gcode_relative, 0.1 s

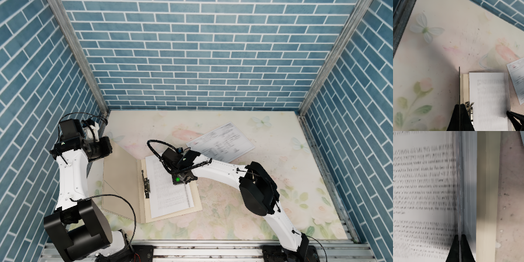R 300 102 42, 31 8 -95, 23 -97 -1, 2. L 343 391 204, 61 -15 -78, 21 -91 35, 3. Camera -130 55 896, 63 -1 -78, 0 -100 1

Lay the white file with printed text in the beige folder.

T1 G91 G1 X-0.4 Y-0.1 Z-0.2 A0.0 B0.0 C0.0 S0.0
T2 G91 G1 X0.0 Y-0.6 Z-0.3 A0.0 B0.0 C0.0 S0.0
